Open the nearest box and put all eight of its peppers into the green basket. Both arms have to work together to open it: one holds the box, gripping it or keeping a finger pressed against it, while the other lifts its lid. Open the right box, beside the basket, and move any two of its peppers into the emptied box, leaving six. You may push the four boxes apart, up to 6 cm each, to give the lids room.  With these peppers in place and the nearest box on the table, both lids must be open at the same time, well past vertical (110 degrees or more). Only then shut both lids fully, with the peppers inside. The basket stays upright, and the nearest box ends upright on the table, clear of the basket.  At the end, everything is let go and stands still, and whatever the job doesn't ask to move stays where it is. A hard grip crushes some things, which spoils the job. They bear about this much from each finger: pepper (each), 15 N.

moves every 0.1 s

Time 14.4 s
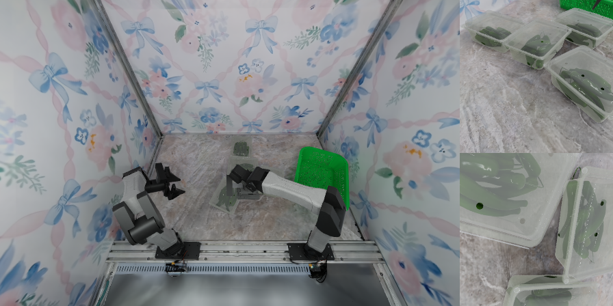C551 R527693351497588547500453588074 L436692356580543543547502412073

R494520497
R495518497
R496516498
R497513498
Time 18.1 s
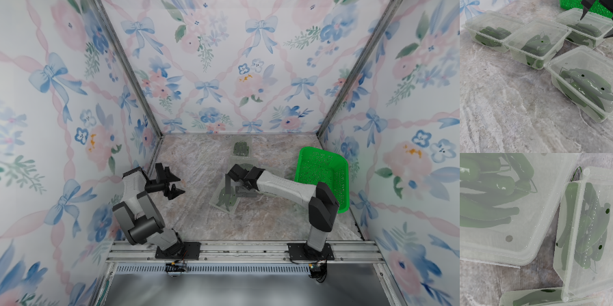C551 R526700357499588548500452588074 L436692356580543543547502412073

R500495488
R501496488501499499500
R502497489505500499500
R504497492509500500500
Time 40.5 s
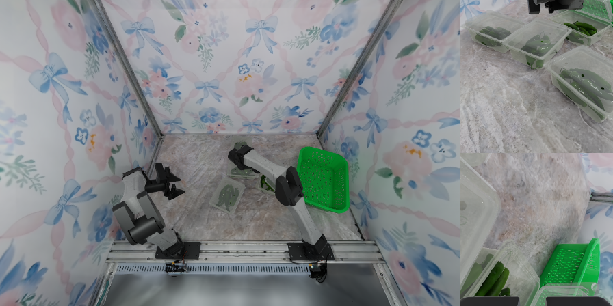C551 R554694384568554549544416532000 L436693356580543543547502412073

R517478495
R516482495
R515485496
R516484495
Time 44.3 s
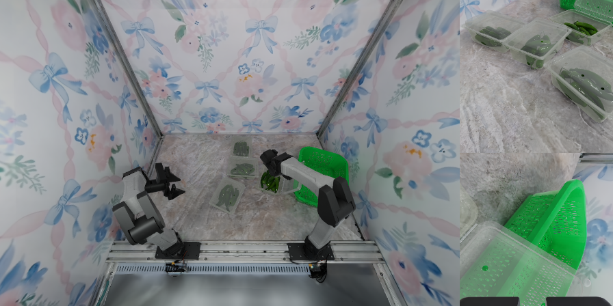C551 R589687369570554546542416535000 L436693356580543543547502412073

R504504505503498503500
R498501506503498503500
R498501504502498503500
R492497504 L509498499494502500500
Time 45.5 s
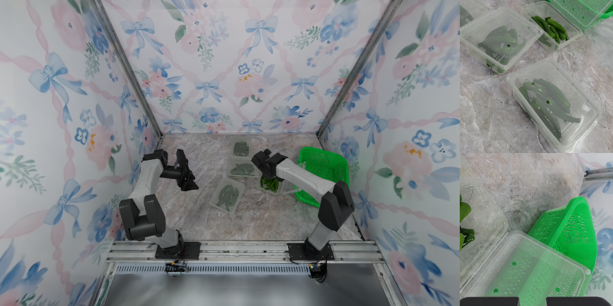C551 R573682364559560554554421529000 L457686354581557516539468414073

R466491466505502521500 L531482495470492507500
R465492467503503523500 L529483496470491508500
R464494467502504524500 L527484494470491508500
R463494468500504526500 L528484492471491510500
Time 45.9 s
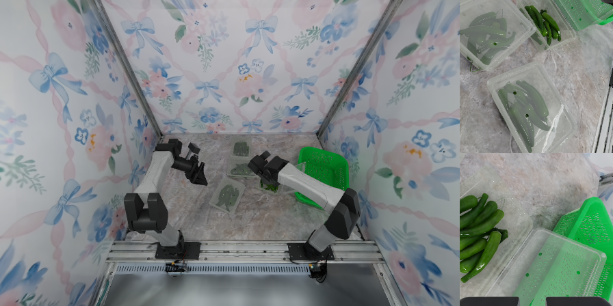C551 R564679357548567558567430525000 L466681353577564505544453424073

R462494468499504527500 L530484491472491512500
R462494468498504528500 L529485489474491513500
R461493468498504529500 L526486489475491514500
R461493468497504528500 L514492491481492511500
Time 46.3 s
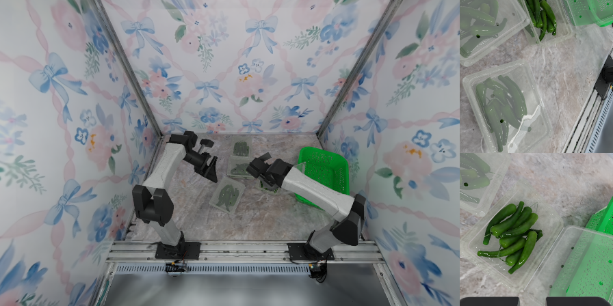C551 R552676348528576558584451523000 L477676351569572492554442438073

R460492467496504527500 L504497493487494508500
R461490467494505525500 L498500494492495505500
R462489468492505523500 L498500496495497503500
R473492475493504516500 L498500498497498502500
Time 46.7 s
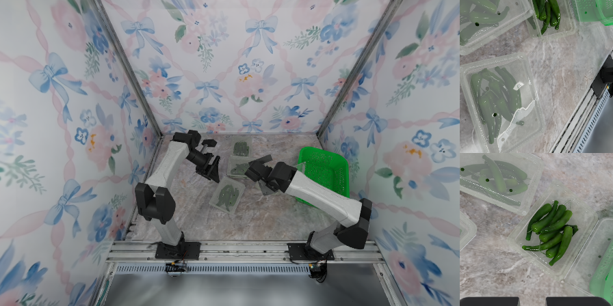C551 R540673340512582556594472521000 L477675349566575489558440445073

R477493477493504514500 L498500499498499502500
R481494477493503512500
R481493478493502511500
R483493480494502510500
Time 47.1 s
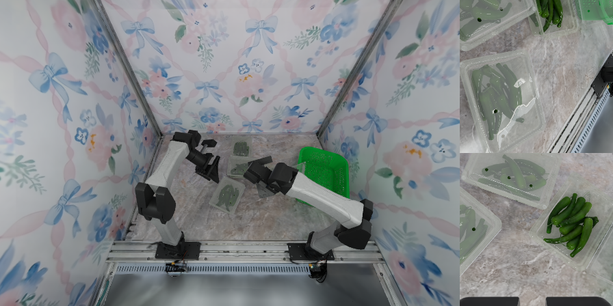C551 R535671335504585552597483520000 L477675348564576488560441446073

R485493483495502509500
R488495485495502508500
R490495486495501507500
R490494487496501506500
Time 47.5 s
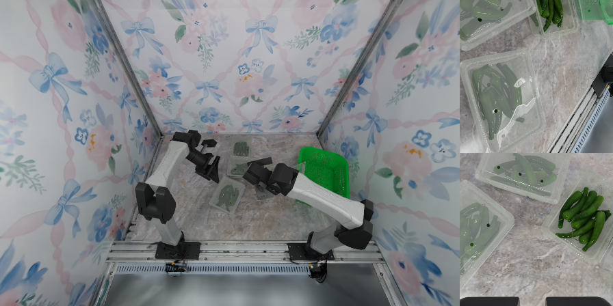C551 R532670333500587550598490519000 L477675348564576488560441446073

R490493487496501506500
R490493487496501506500
R492495488497501506500
R495496490497501504500
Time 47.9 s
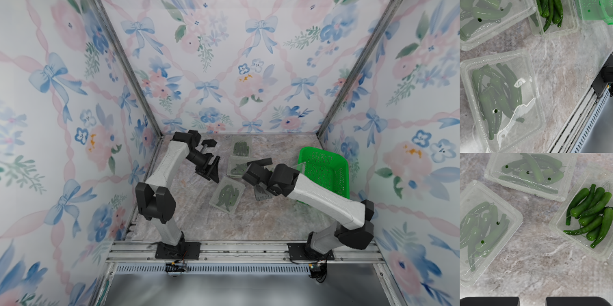C551 R529669331496587549598494519000 L477675348564576488560441446073

R496497492497500503500
R497497493498500502500
R498497494
R498497494
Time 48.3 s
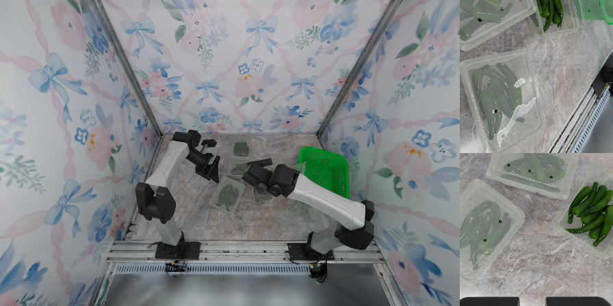C551 R529669330496587548598495518000 L477675348564576488560441446073

R499497495
R499497497
R500498498
hold
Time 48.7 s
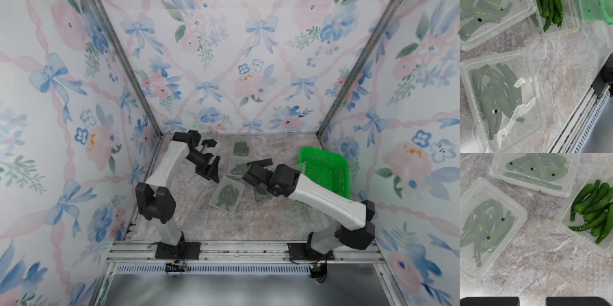C551 R529669329494588547598496518000 L477675348564576488560441446073

hold
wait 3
R497503499504494496500
R494505497507489492500
R492507497511484488500
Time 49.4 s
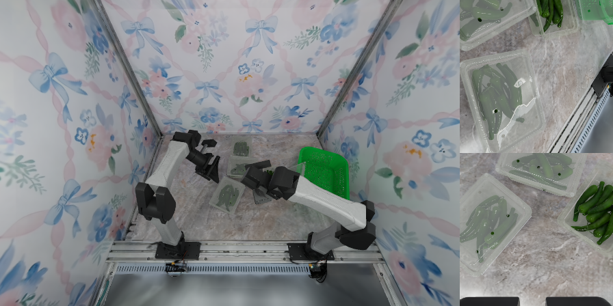C551 R527668326493587549597494525000 L477675348564576488560441446073

R492510500514483485500
R490515504515483483500
R486520505516483482500
R481525506516483482500
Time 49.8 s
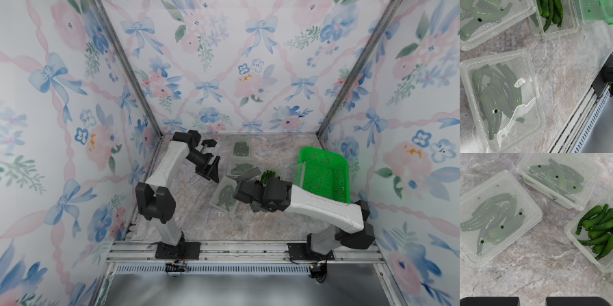C551 R523670323493581558589478541000 L477675348564576488560441446073

R477527505516482482500
R475527505516482483500
R473526505516482484500
R471527504516481484500
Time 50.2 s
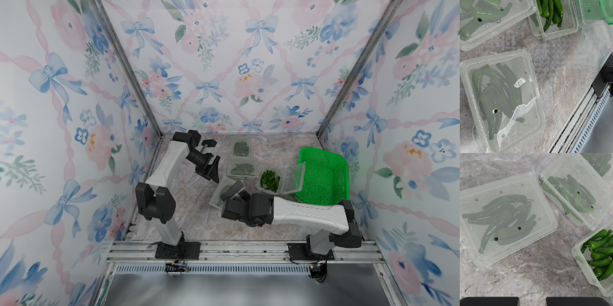C551 R515677321493575566574460554000 L477675348564576488560441446073

R469529503516481484500
R466531502516481484500
R465533501516481484500
R465533502517481484500
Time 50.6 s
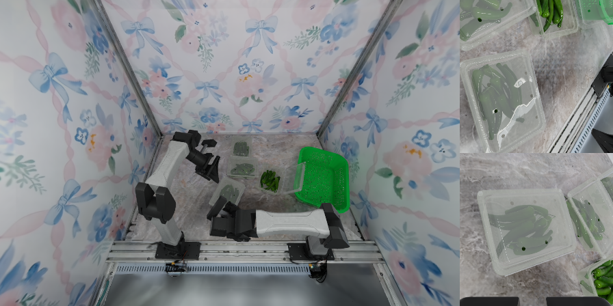C551 R505685318488568572555444562000 L477675348564576488560441446073

R467532502517481484500
R469530503517480484500
R471528503516480484500
R471529504517481484500
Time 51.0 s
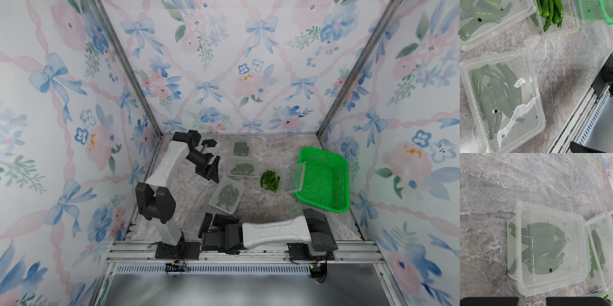C551 R495693315482561577533430563000 L477675348564576488560441446073

R470530504518483484500
R472532506519484483500 L501509500498500500500
R476531507520484483500 L501518501
R481527509520484483500 L501530500496500500500
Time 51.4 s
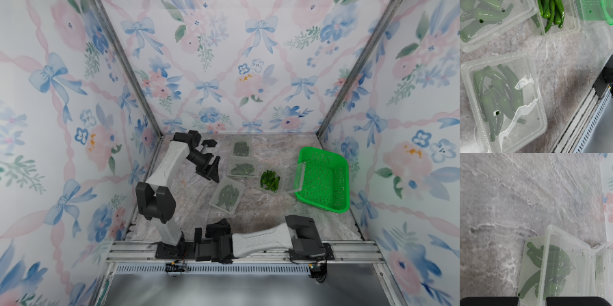C551 R487703315476553582511418556000 L477677349564576488560441446073

R484523509520484483500 L500538499494500501500
R488515508516489488500 L501531499495500501500
R490513508514491490500 L501527501496500500500
R492512508512492491500 L501524501
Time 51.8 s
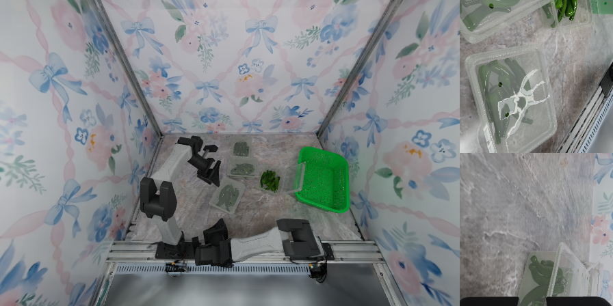C551 R484706315470545584495411546000 L477686348563576484561439449073

R494513508511493491500 L500524500497499500500
R497515506510494491500 L501522498497500500500
R499516508508496493500 L501519499497500500500
R500516509506498495500 L501516498
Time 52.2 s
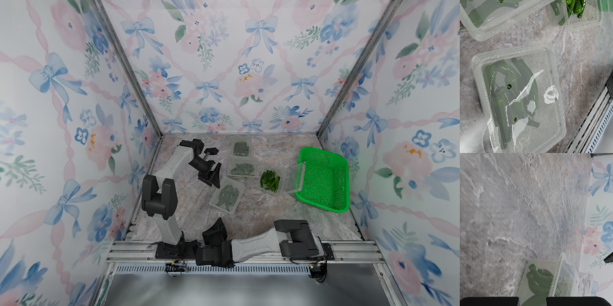C551 R482708316467542585488409540000 L477692349563576483561438450073

R501516511505500496500 L500514498
R502516512504501496500 L500514496497500500500
R504517512504501496500 L500514496496500500500
R506519514503502495500 L500514496496500500500
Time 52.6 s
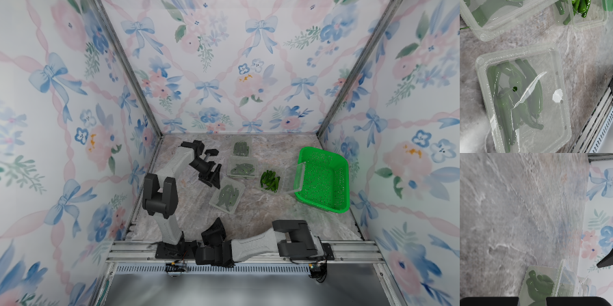C551 R480709317465540585488409539000 L477695349563576482561438451073

R507518513503502495500 L500511495497500500500
R506517510503501495500 L500508495
R506514507503501496500 L500505495
R506514506502501496500 L500505495
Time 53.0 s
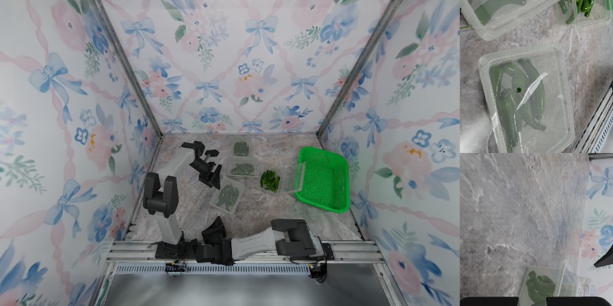C551 R480710319466540585488408538000 L477696349563576482561438451073

R506514506502501496500 L500504495
R506514505502501496500 L500504494
R506512505502501496500 L500503495
R505508504502501497500 L500502497
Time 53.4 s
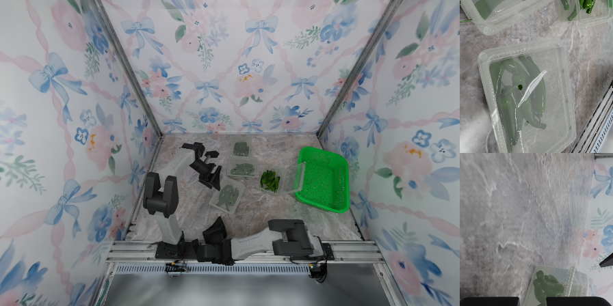C551 R482714320467541585485409538000 L477697348563575481561437452073

R502501503
R500497501
R499497500
R500498500
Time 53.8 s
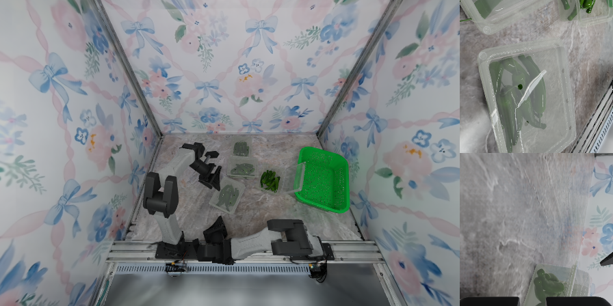C551 R482714320468540586484408537000 L477697348563575481561437452073

hold
hold
R500502505 L500506500
R501505510 L500512500
R502507514 L500518500
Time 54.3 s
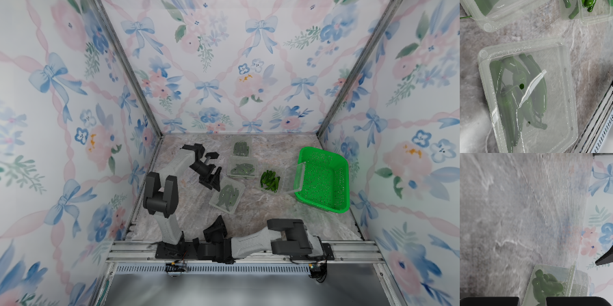C551 R482714322468539586485408536000 L477699347563575480561436453073

R502509516 L500520501
R501508512 L500522503
R499507509 L501523504
R499506506498498500500 L501516504
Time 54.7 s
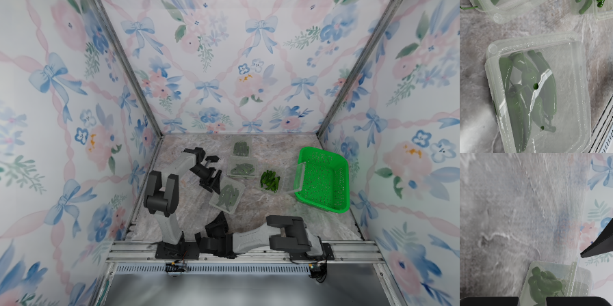C551 R484715327470537588486407535000 L477705347563575480561436453073

R499506506497497500500 L501509505
R501505503497497500500 L505503503
R503505500497497500500 L509501499
R503502498497497500500 L510498497
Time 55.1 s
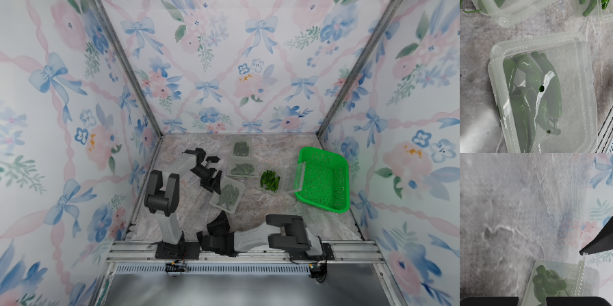C551 R486717328470538588484408535000 L478707347563575481561437453073

R502499497497498501500 L511494496
R502497497497498502500 L510490497
R502495497497498503500 L508487498
R503494497497498504500 L508484499
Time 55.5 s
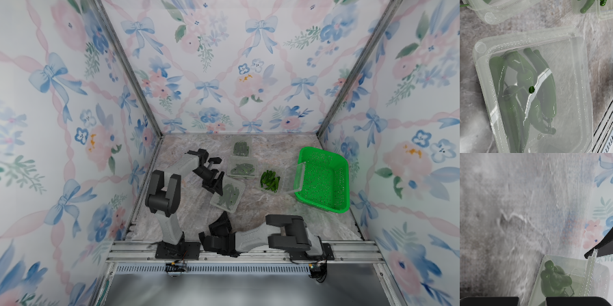C551 R488718328471539587481408535000 L480707346563575479561436454073

R502493497497498504500 L508480499
R499491497497498505500 L508477500
R496491497497498505500 L508475500
R495492497497498505500 L507474500
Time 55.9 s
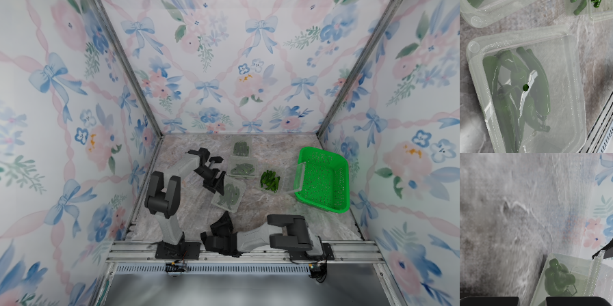C551 R490718328471539587481408535000 L482704345563575479561436454073

R494492497497498505500 L507474499
R495492497497498505500 L506478499
R495492497497498505500 L504482500
R495493497498498504500 L497485503
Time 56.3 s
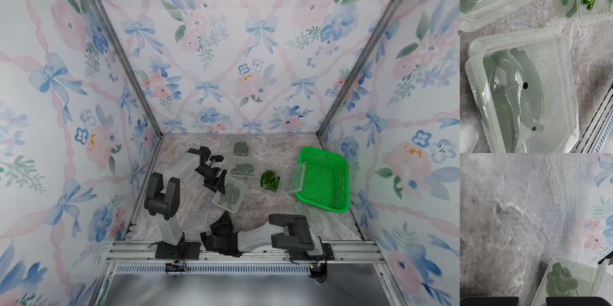C551 R489717328469539587483408536000 L483701345563575479561436454073

R496496498498499503500 L491486506
R498501499 L491487507
R500502499 L491490507500500497500
L492494506497500494500
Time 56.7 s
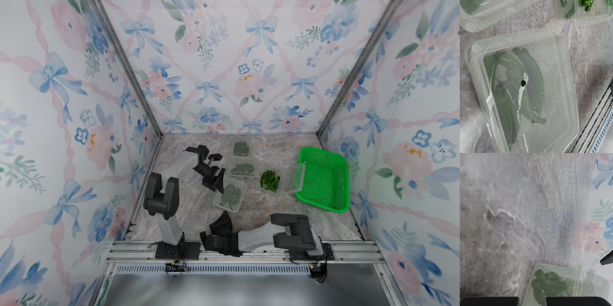C551 R488716327468540586485408537000 L481699346564574479561435454073

L494497505495500491500
L496501504493501489500
L497501503492501488500
L498500503492501487500
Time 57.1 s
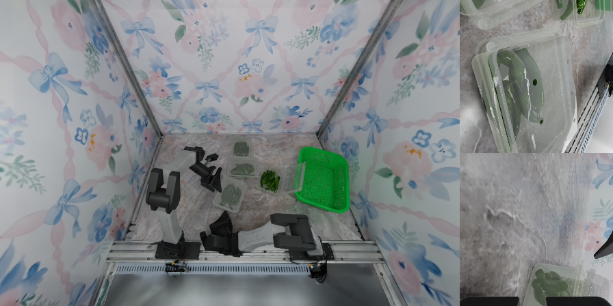C551 R488716327468540586486408537000 L480702346570567475556427460073

L499498504493501487500
L499498505494501486500
L500496504496501490500
L500495503499501493500
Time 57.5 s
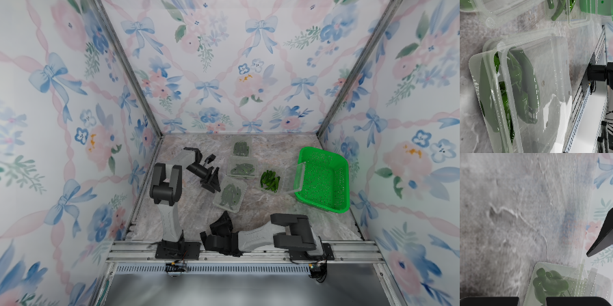C551 R489716327468540586485408537000 L480704346577556469546418467073

L500493502501501496500
L500493503
L499494504
L499495504
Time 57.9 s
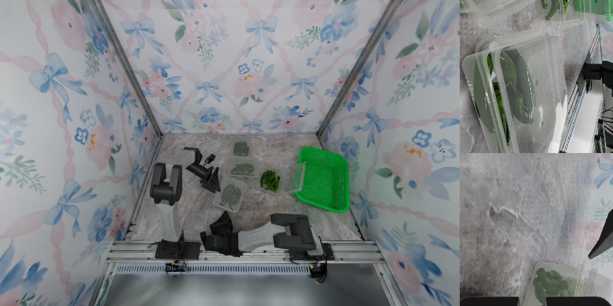C551 R489716327468540586485409537000 L480703346578554469544417466073

L499496503
L499499501
hold
hold
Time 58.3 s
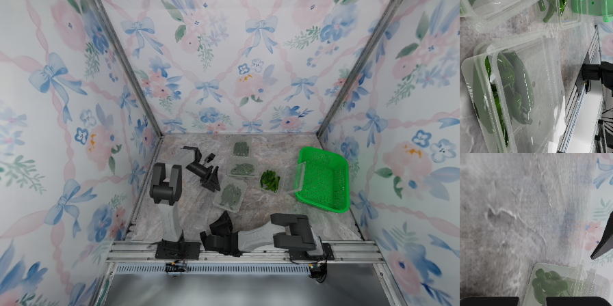C551 R489716327468540586485408537000 L480702347579554469543417465073

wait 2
R501501502 L505500499499498501500
R502501504 L510500497499496501500
R502501504 L515500495500495500500
R501501503 L517499492500494500500
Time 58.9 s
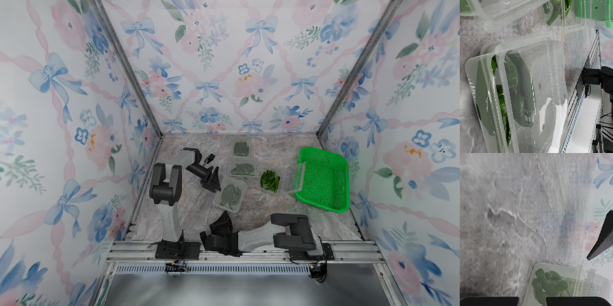C551 R489716327468540586485408537000 L481703347579554471545416469073

R501501503 L519492492502495500500
R501501503 L519486495503495500500
R501501503 L515482498503496499500
R502501503 L512480498502497499500
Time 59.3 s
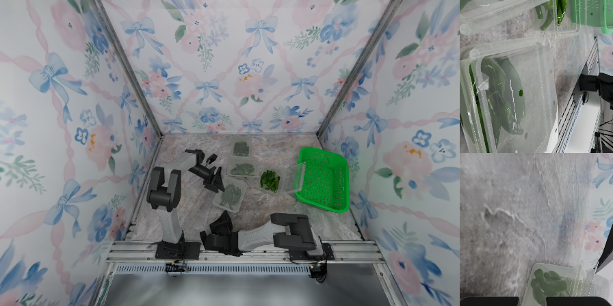C551 R489716328468540586485408537000 L485701345580554475547417470073

R502501503 L511477496
R503502502 L512473495
R502502501 L515468495
R502502501 L517464494
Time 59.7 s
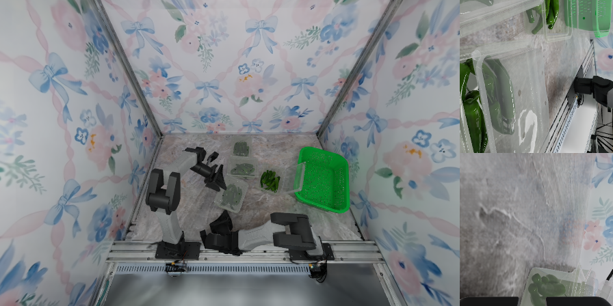C551 R489716329468539586486408537000 L488695345580554476547417470073

R503502501 L521462491
R503502501 L524461489
R503502501 L528462487
L530463486
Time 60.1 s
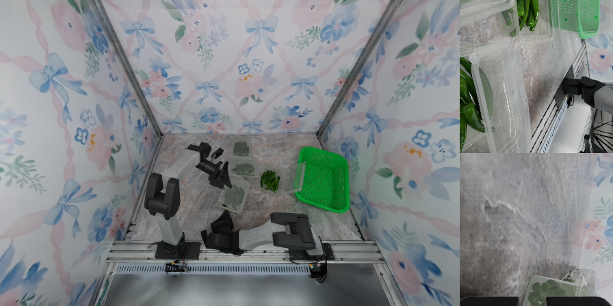C551 R490717329469540586484408537000 L495686342580554475547417470073

R499498501 L533467486
R499498501 L535470488
R499498501 L537475488
R500498501 L538479490502497500500
